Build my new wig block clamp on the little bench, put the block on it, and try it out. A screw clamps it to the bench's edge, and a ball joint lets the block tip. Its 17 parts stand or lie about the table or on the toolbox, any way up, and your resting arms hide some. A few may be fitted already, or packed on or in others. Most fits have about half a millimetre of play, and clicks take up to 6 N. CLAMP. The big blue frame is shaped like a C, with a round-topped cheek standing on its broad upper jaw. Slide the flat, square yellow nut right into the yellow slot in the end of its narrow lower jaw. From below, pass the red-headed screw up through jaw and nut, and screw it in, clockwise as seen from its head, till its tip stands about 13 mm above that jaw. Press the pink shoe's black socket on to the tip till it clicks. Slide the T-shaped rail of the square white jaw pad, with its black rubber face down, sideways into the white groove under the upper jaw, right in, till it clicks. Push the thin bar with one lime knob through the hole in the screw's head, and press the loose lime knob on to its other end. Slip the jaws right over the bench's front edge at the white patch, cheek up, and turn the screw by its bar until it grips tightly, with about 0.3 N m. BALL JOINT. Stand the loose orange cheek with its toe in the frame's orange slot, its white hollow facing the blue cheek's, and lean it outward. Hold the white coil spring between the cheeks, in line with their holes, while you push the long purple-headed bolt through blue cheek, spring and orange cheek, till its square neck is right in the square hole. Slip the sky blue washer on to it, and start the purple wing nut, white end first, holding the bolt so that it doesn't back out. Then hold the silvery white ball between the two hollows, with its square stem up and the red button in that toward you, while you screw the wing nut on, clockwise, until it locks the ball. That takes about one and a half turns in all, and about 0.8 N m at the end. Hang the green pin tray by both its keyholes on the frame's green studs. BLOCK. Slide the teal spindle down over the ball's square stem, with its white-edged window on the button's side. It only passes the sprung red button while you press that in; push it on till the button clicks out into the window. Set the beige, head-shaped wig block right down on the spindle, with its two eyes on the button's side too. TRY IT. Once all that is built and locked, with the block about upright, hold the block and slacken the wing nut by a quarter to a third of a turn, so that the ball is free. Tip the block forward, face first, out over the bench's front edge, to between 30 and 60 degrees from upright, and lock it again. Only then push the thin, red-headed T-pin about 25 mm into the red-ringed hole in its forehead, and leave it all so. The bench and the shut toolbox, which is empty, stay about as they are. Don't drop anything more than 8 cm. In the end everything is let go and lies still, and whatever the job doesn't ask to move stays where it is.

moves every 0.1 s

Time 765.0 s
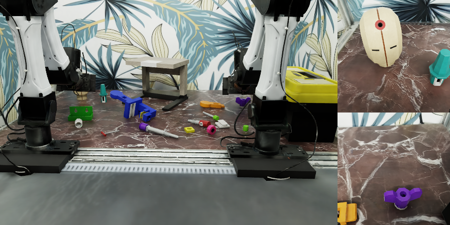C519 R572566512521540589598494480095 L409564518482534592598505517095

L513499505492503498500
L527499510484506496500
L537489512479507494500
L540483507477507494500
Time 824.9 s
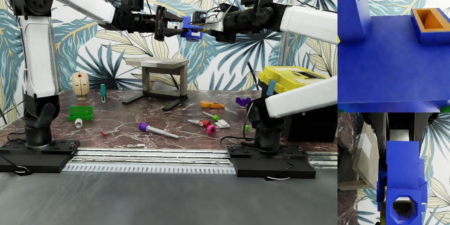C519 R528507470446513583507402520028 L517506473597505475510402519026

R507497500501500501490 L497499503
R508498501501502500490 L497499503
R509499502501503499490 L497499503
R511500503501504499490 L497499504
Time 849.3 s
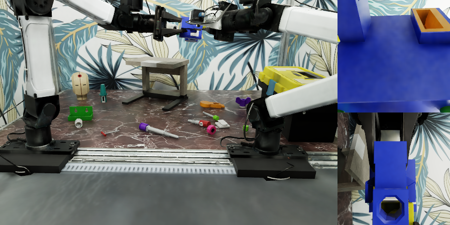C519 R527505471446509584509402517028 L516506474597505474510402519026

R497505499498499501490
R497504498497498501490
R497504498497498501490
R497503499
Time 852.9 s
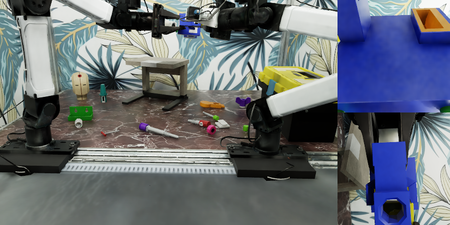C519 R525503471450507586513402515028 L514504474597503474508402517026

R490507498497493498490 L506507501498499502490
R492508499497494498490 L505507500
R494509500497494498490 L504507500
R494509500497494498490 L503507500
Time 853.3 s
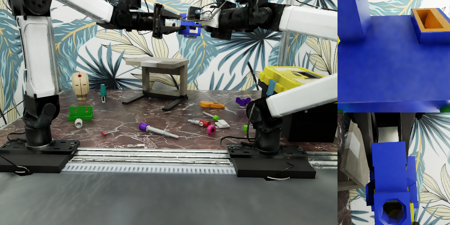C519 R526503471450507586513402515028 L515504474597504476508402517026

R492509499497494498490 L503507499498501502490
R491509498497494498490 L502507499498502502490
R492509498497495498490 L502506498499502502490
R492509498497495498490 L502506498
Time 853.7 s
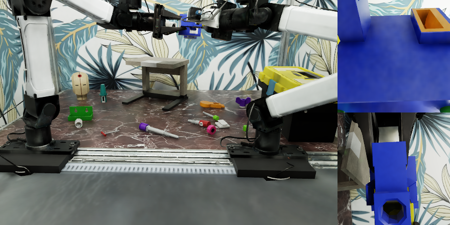C519 R526504472450508586512402516028 L515505474597504477508402517026

R492508498497495498490 L502505498
R492506498498495498490 L502504498
R492506498498495499490 L502503499
R492505498498495499490 L502503498
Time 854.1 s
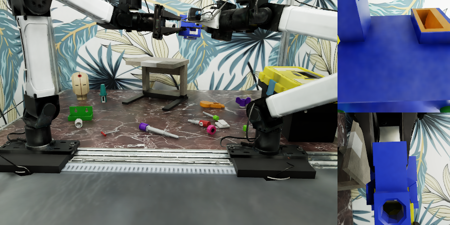C519 R526504472450508586512402517028 L515505474597505477509402517026

R492505498498495499490 L502503498
R492505498498495499490 L502503499
R492505498498495499490 L502503498
R492505498498495499490 L502503498
R492505498498495499490 L502503498
R492505498498495499490 L502503498
R492505498498495499490 L502503498
R492505498498495499490 L502503499
R492505497498493499490 L502503499
R492505497498492498490 L502503498
R493505497499491498490 L502502498
R494503496499491499490 L501501498
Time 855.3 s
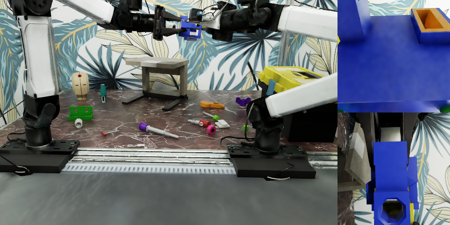C519 R526505472448510585511402518028 L516506474597505477509402518026

R496502497500493499490 L501500498
R498500498501494498490 L501499498
R500499499501496498490 L500498498
R502498499502496499490 L500497498
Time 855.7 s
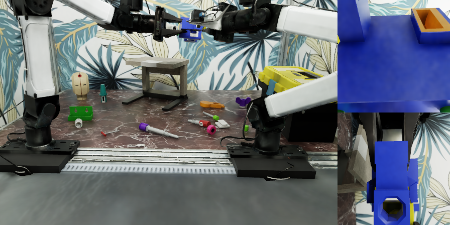C519 R527506472445511583510402520028 L516507474597506476510402519026

R501497499502497499490 L499496498
R500496498502497499490 L499496498
R499497499 L499497498
R500497499 L499497498
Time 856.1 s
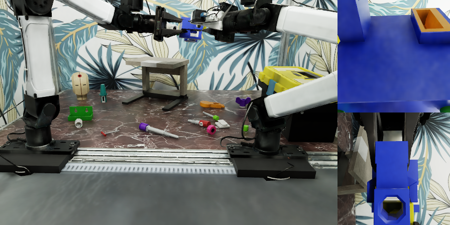C519 R527506472444511582510402519028 L516507474597506476510402518026

R500497499 L499497498
R500497499 L499497498
R500497499 L499497498
R499497499 L499497499
R500497500 L499497499
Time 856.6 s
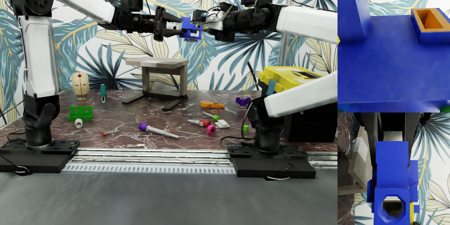C519 R527506472443510582509402519028 L516507474597506476510402518026

R500497500 L499497499
R500497500 L499497499
R500498500 L499498499
R501498500 L499498499
L499498499
L499498499
L499498499
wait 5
R500499500500502501490
R499499500
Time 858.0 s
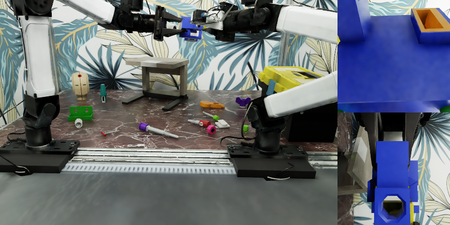C519 R527505472443510582509402518028 L516506474597506476510402518026

R498501500500503502490
R498502500
R497502500
R497502500499500502490
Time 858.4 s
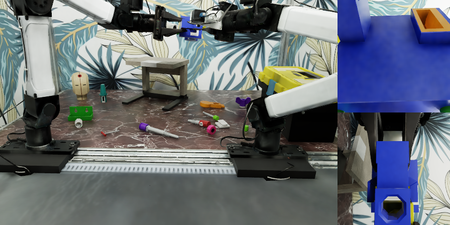C519 R527505471445510583509402517028 L516506474597505475510402518026

R497503501
R497503501
R497504501
R497504501
R496505500
R496505499
R496504499
R496504499
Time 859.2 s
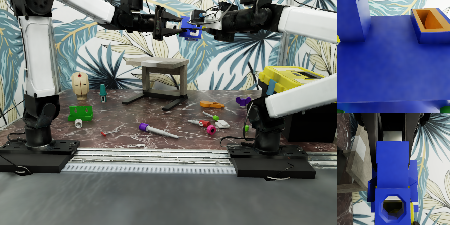C519 R527505471445509583509402517028 L516506474597505474510402518026

R497503501
R498502502
R498502502
R497502503
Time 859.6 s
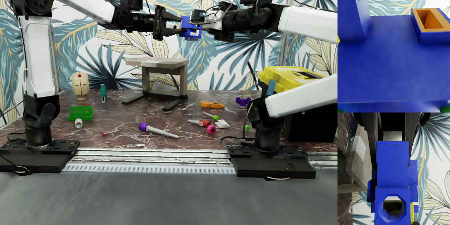C519 R527505471445509583509402517028 L516506474597505474510402518026

R496503502
R495504502
R496505501
R496506501
R496506500
R495505499
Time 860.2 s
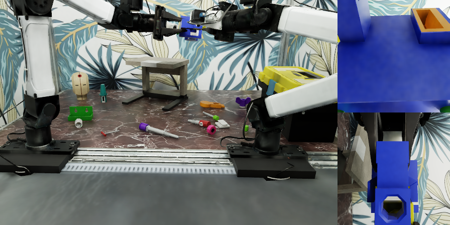C519 R527505471445509583509402517028 L516506474597505474510402518026

R496504500
R497503501
R497502502
R497501503499500502490
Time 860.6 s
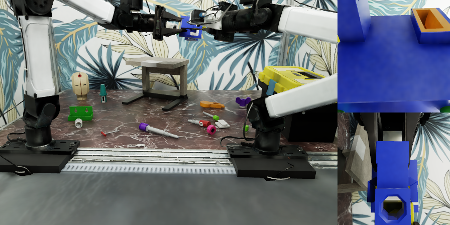C519 R527505471445509583509402517028 L516506474597505474510402518026

R495501503
R493502503
R490502502
R488502501
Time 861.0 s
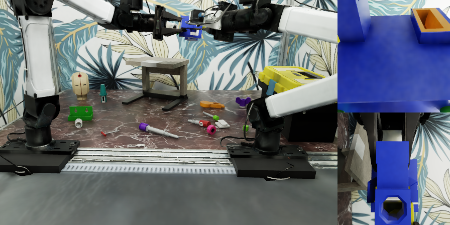C519 R527505471447509584509402516028 L516506474597505474510402517026

R484501499499497502490
R481500496499494502490
R477499494499492502490
R475497492499490502490
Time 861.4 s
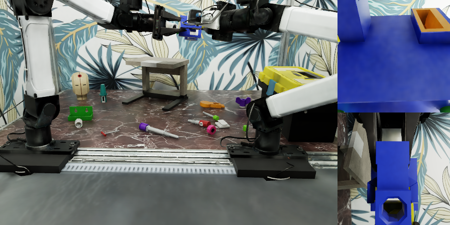C519 R526505471449509586509402516028 L515505474596505474510402517026

R471496490499488502490 L502501500
R468495488499486502490 L503502500
R470496488499485502490 L504503501
R471498489499485502490 L505504501498497501490
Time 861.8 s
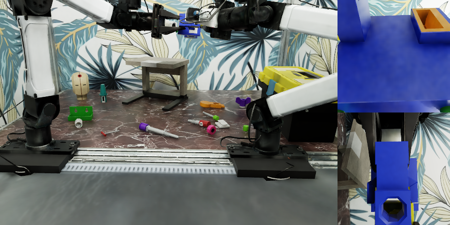C519 R525503470450508586509402515028 L514504473596504472508402516026

R472500490499485502490 L506506502498497502490
R472501490499485502490 L506507502498497502490
R477503493498487502490 L506507502498497502490
R481505495498488502490 L506507502497497502490
R484506497497489502490 L506507502498497502490
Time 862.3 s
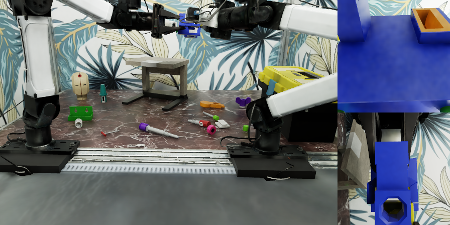C519 R525503471449508586509402515028 L514504474596504473508402516026

R483506497497489502490 L506507502498497502490
R485507498497491502490 L506507502498497502490
R488508499497493502490 L506507501498497502490
R490509500497494502490 L506507501498497502490
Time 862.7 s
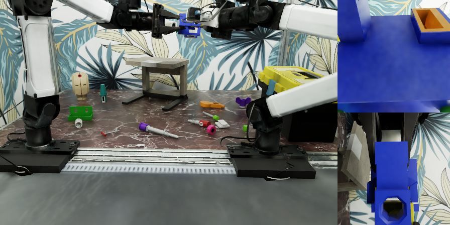C519 R525503471448508585509402515028 L514504474596504473508402516026

R493510501497495502490 L505507501498497502490
R494511502497496502490 L505507501497498502490
R494510502497496502490 L505507501497498502490
R493510501497497501490 L504507500497498502490
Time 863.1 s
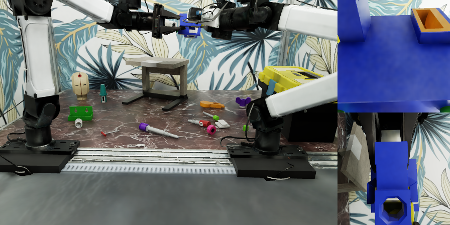C519 R526503471447508584510402515028 L515504474597504474508402516026

R493510500496497501490 L504507500498499502490
R493510500496497501490 L504507499498499502490
R493510501496497501490 L504507499498499502490
R493510501496497501490 L504507500498499502490
R493510500497497501490 L504507500498499502490
R493510500497497501490 L504507500498499502490
R493510500496497501490 L504507499498499502490
R493510500496497501490 L504507499498499502490
R493510500497497501490 L504507499498499502490
R493510500497497501490 L504507500498499502490
R493510500497497501490 L504507500498499502490
R496510500496497500490 L504507499498499502490
R498509499497498499490 L504507499498499502490
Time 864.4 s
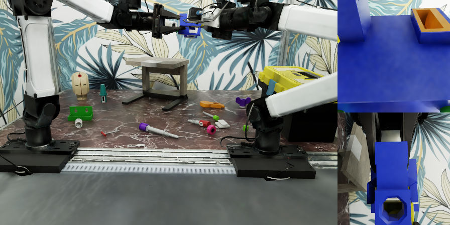C519 R526503471447508584510402515028 L515504474597504474508402516026

R501506499497498499490 L504507499498499502490
R503504499498499498490 L504507500498499502490
R503504499498499498490 L504507500498499502490
R501504499 L503507500498499502490
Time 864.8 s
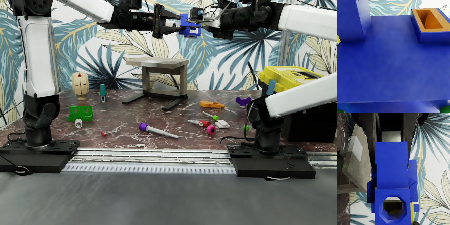C519 R526503471446508583509402516028 L515504474597504474508402516026

R501504500 L503507500498499502490
R501504500 L502507501
R501504500 L502507501498499502490
R500504500 L502507501498499502490
R500504500 L502507501498499502490
R501504500 L502507501498499502490
R501504501 L502507501498499502490
R501504501 L502507501498499502490
R500504500 L502507501
R500504500 L502507501498499502490
R500504500 L502507501498499502490
R501504501 L502507501498499502490
R500503500 L502507501498499502490
R499502500 L502507501498499502490
R498502500 L502507501498499502490
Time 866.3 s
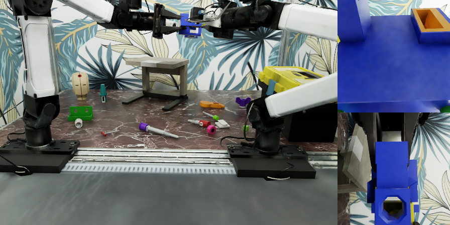C519 R526503471445509583509402516028 L515504474597504474508402516026

R497502499 L502507501
R496501499 L502507501498499502490
R496501500 L502507501498499502490
R497501501 L502507501498499502490
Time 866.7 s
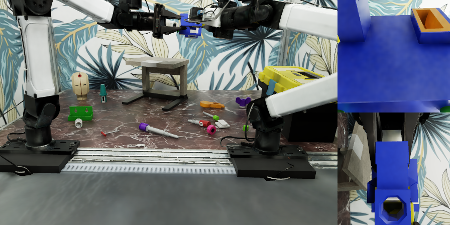C519 R526503471447509584508402516028 L515504474597504474508402516026

R497501502 L502507502498499502490
R496502501 L502507502498499502490
R495503500 L502507501498499502490
R495504499 L502507502498499502490
R495504499 L502507502498499502490
R495503498 L502507502498499502490
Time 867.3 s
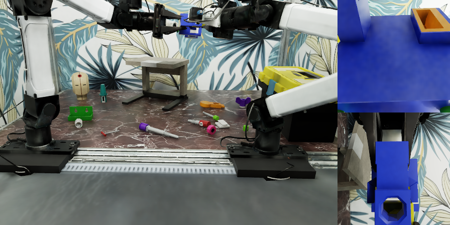C519 R526503471447509585508402516028 L515504474597504474508402516026

R495502498 L502507502498499502490
R495501499 L502507502498499502490
R496499501 L502507502498499502490
R496499502 L502507502498499502490
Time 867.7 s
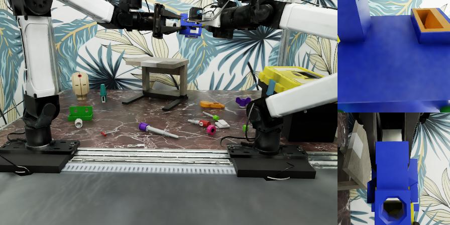C519 R526503471448509585508402516028 L515504474597504474508402516026

R496500503500498500490 L502507502498499502490
R495501502 L502507502498499502490
R494503501 L501507502498499502490
R494505501499499501490 L501507502498499502490
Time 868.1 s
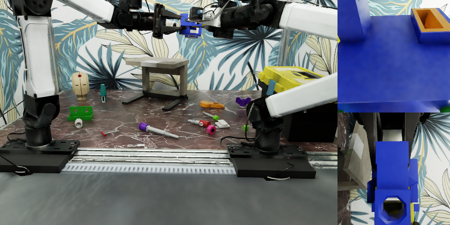C519 R526503471447510584508402516028 L515504474597504474508402516026

R494506500 L502507502498499502490
R494505498 L502507502498499502490
R494504497499498500490 L502507502498499502490
R494502498 L502507502498499502490
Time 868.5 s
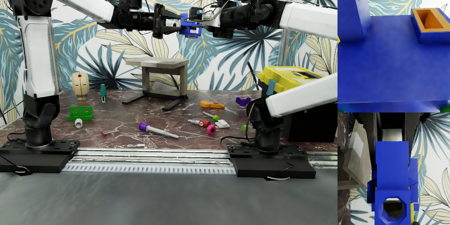C519 R526503471448510585508402516028 L515504473597504474508402516026

R495500499 L501507502498499502490
R495499501500498501490 L501506502498499502490
R495499503 L501507502498499502490
R493499502 L502507502498499502490
R491499502 L502507502498499502490
R488500501 L501507502498499502490
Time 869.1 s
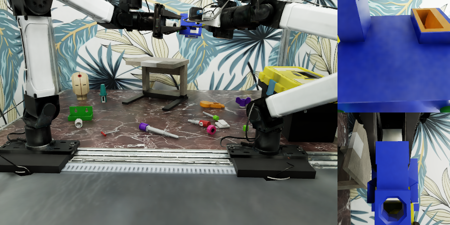C519 R526503471448510585508402516028 L515504474597504474508402516026

R486500500 L501507502498499502490
R482499498500496501490 L501506502
R478498496500493502490 L501506502498499502490
R475497494500491502490 L502507502498499502490
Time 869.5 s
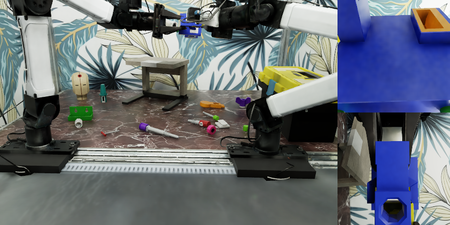C519 R526503471451510586508402515028 L515504474596504474508402516026

R472495492500489502490 L502507502498498502490
R469495490500487502490 L503507502498498502490
R466494488500485502490 L504507502498498502490
R467494488500484503490 L504507502497498502490
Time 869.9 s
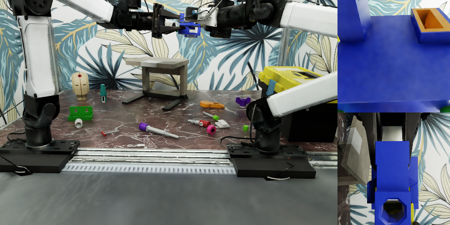C519 R525503470453510588507401515028 L514504474596503473508402515026

R467495489500484503490 L505507502497497502490
R468496489500483503490 L505508502497497503490
R468496489500483503490 L506509502497497503490
R473498492499485503490 L506509502497497503490
R477500494499486502490 L506509502497497503490
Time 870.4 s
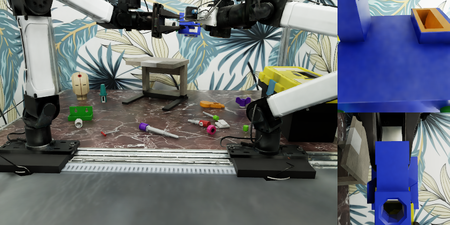C519 R525502470453510588508401515028 L514503474596503472508401515026

R480500496499487502490 L506509502497497503490
R480501496499488502490 L506509502497497503490
R482501496499489502490 L505509502497497503490
R485502497499491502490 L505509501497497503490
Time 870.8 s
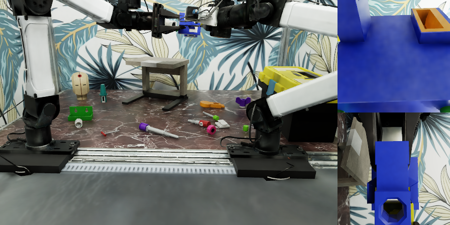C519 R525502471451510587508401515028 L514503474596503473508401515026

R487503499499492502490 L505508501497497503490
R490504500499493501490 L505509501497497503490
R491504500499494501490 L505509501497498503490
R491504500499494501490 L505509500497498503490
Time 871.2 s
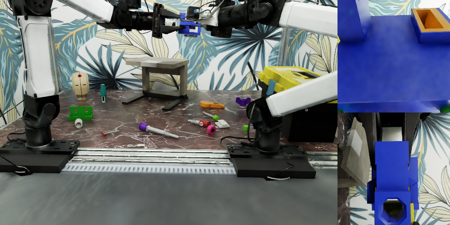C519 R526503471450510586508402516028 L515504474597503474507401515026

R490504499499495501490 L504509500497498503490
R490504499499495501490 L504509500497499503490
R490504499499495501490 L504508500497499503490
R490504499499495501490 L504509500497499503490
R490504499499495501490 L504509500497499503490
R490504499499495501490 L504508500497499503490
R490504499499495501490 L504509500497499503490
R490504499499495501490 L504509500497499503490
R490504499499495501490 L504509500497499503490
R490504499499495501490 L504508500497499503490
R490504499499495501490 L504508500497499503490
R490504499499495501490 L504508500497499503490
R492505497499494501490 L504509500497499503490
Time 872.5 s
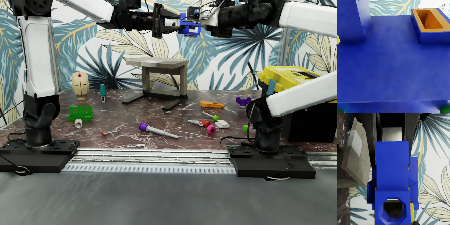C519 R526503471450510586508402516028 L515504474597503474507401515026

R493506496498492501490 L504509500497499503490
R497506496499493501490 L504509500497499503490
R499506496499493501490 L504508500497499503490
R501506496499495501490 L503508500497499503490
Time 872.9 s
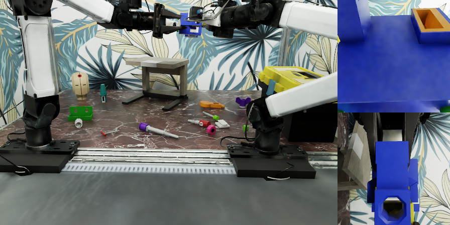C519 R526503471447510584508402516028 L515504473597503474508402516026

R503506497499496501490 L502508501497499502490
R505505498 L501507502498499502490
R506505500 L500507503498498502490
R507505501 L499506504
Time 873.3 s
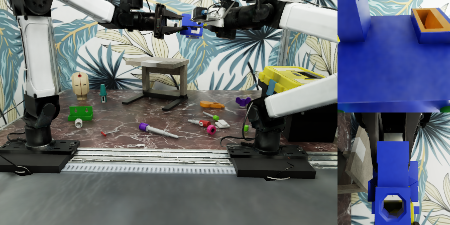C519 R527503470443510581507402517028 L516504473596504474509402517026

R509503502500503500490 L499506505
R511502502500504500490 L498505505
R512502503500505500490 L498504504
R512502503500505500490 L497504505
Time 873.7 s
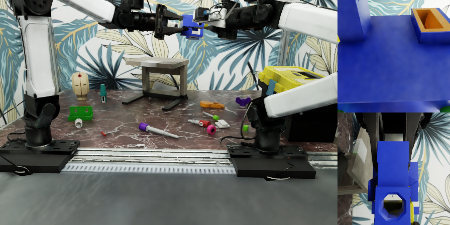C519 R528504470441511580507402518028 L517505473597505474509402517026

R510501503500505500490 L497503504
R510501502501506501490 L496503504
R510501503501506501490 L496503504
R510501503501506500490 L497503503
